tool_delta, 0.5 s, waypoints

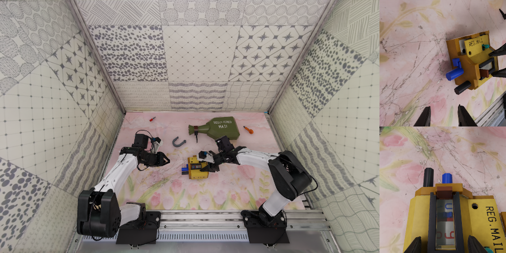R 68 803 375, -78 63 -5, -6 1 100, 48. L -127 755 376, 60 76 24, 80 -58 -18, 30. Camera 882, 0 77 63, 100 0 0

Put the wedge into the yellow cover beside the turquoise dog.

R507510421490493510499 L500500500500500500501
